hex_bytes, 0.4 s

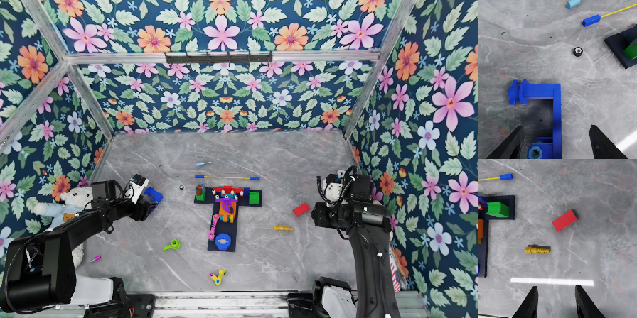R 237 704 338, -18 88 45, 98 21 -1, 37. L -352 817 451, 36 71 61, 87 -2 -49, 66. Camera 883, -1 78 62, 100 1 0

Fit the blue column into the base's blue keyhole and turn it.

80080080080080080098B7E481A8F180C7EC811A89
